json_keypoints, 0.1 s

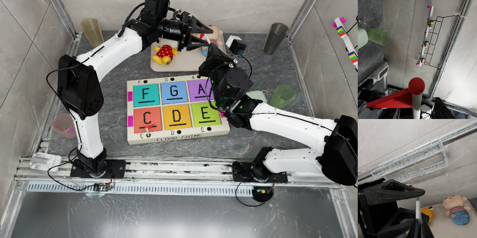R 312 -97 338, 98 16 12, 20 -90 -39, 6. L 363 -83 333, -3 -98 -19, 18 -20 96, 37. Camera -197 -1 840, 45 1 -89, 2 -100 1
{"right": {"points": [194.6, -116.5, 323.5, 309.5, -85.1, 343.0, 314.6, -108.6, 332.9]}, "left": {"points": [367.3, 35.1, 356.5, 368.4, -88.2, 361.1, 357.9, -77.0, 305.7]}}

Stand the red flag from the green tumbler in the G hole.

{"right": {"points": [194.5, -116.5, 323.5, 310.1, -87.8, 341.9, 314.0, -105.8, 334.2]}, "left": {"points": [367.4, 35.0, 356.5, 368.0, -87.9, 359.2, 358.4, -77.5, 307.7]}}
